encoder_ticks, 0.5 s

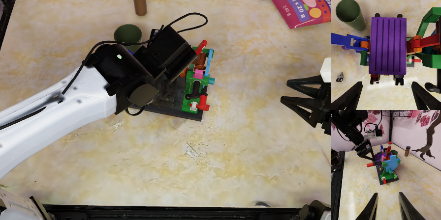R joints -22 66 51 -58 -72 -71, 249 -231 234, 44 84 -30, 89 -47 0, 39. L joints -49 97 85 -56 -16 -35, 292 42 167, 45 -8 -89, -18 -98 0, 89. Camera -2 12 712, 41 1 -91, 1 -100 -1
1795,2804,2630,1393,1227,1236,39,1492,3148,3011,1411,1870,1649,89

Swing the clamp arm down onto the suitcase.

1795,2804,2630,1393,1227,1236,40,1463,3153,3108,1326,1796,1660,69
